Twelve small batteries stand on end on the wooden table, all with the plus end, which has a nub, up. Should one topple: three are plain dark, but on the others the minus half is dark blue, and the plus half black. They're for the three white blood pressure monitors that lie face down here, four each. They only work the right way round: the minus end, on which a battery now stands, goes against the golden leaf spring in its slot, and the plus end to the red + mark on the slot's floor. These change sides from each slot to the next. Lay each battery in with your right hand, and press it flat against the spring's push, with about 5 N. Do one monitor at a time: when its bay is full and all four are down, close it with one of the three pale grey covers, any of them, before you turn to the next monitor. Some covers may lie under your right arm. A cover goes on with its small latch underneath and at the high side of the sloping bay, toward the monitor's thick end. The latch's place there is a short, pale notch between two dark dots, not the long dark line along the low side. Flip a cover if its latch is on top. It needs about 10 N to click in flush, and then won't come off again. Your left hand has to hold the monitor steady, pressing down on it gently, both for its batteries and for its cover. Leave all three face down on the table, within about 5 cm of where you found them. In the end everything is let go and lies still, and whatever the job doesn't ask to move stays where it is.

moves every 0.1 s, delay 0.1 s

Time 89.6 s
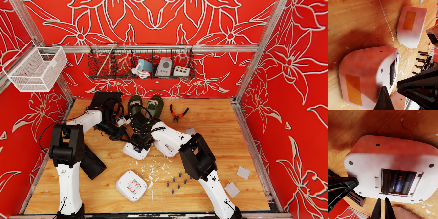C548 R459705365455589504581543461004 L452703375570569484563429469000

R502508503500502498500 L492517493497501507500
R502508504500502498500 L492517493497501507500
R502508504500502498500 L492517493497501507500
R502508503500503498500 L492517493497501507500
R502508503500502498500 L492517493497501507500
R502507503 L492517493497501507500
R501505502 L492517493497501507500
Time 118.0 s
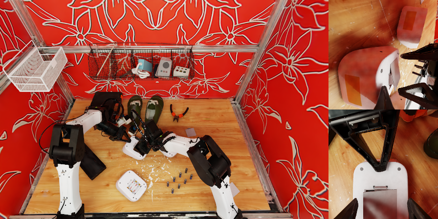C548 R462704370439573531546501589069 L452703375570570484563429469000

R503504496498501495500 L492516493497501507500
L492516493497501507500
R498498501 L492516493497501507500
R496496502 L492516493497501507500
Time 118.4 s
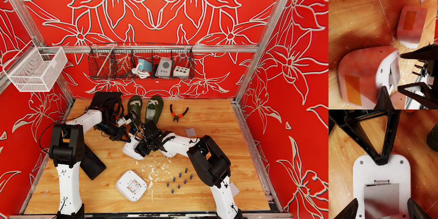C548 R464706369443577529547501588069 L452703375570570484563429469000

R496495502 L492516493497501507500
R497496502 L492516493497501507500
R499498501 L492516493497501507500
L492516493497501507500
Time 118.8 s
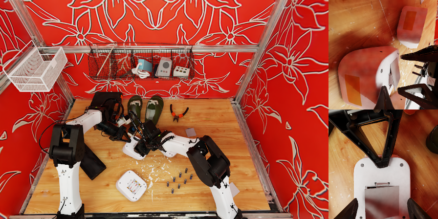C548 R463705369444577530547500588069 L452703375570570484563429469000

L492516493497501507500
R499498500501499501460 L492516493497501507500
R498498500501499501460 L492516493497501507500
R497501500500499501472 L492516493497501507500
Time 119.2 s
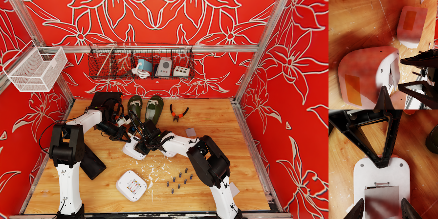C548 R463705369444577530547500588041 L452703375570570484563429469000

R497503501500499500493 L492516493497501507500
R496506501 L492516493497501507500
R495508501 L492516493497501507500
R497512498498499499500 L492516493497500507500
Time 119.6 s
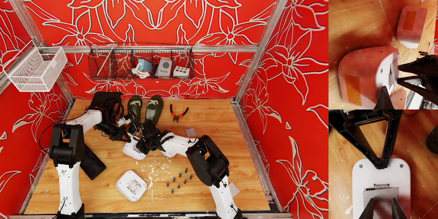C548 R462706369444577529547500588024 L452703375570570484563429469000

R498514497498499498500 L492516493497501507500
R502522493496499496500 L492516493497501507500
R504530489494499494500 L492516493497501507500
R505530489494499494500 L492516493497501507500
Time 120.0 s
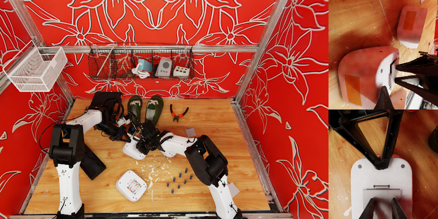C548 R462707369444578529546500589024 L452703375570570484563429469000

R507534486493499493500 L492516493497501507500
R509537484492499492500 L492516493497501507500
R510541482491499491500 L492516493497501507500
R510542482491499491500 L492516493497501507500
R512545480491499490500 L492516493497501507500
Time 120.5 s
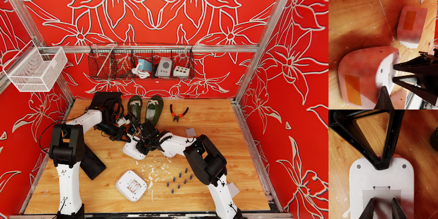C548 R462708369445578528546501589024 L452703375570570484563429469000

R513547479490499490500 L492516493497501507500
R514550478489499489500 L492516493497501507500
R514552476489499489500 L492516493497501507500
R515555475488499488500 L492516493497501507500
R516556474488499488500 L492516493497501507500
R516556474488498488500 L492516493497501507500
R516556474488498488500 L492516493497501507500
R516556474488498488500 L492516493497501507500
R516556474488499488500 L492516493497501507500
R516556474488499488500 L492516493497501507500
R516556474488499488500 L492516493497501507500
R516556474488498488500 L492516493497501507500
R516556474488498488500 L492516493497501507500
R512541480491499491500 L496506497499500503500
R508526487494499494500 L500496500500500500500
R505513492496499497500 L500493500
R501500497499500499500 L499490500
R501498498 L499490500
R502494497 L504482500501502500500
R502490497 L508474500502503499500
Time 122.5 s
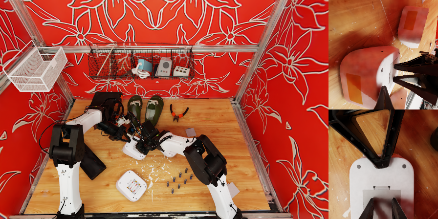C548 R462708369445579528546501589024 L452703375569571484564430469000

R509486492501498503500 L520470501503504498500
R515481487502497506500 L530470501503505498500
R525479479504496509500 L537474500502505498500
R528473476505495512500 L540478501501504498500
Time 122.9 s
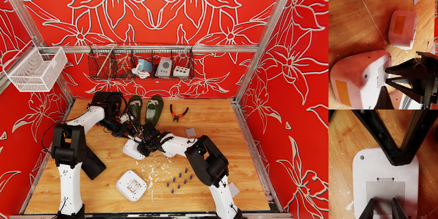C548 R465709365446580526545502589024 L458697376568571484563432462000

R529470479507495514500 L539484502500503498500
R529471481508495515500 L538489503500502498500
R529475481508494515500 L538490504500502498500
R529478478507493515500 L540489506501502497500
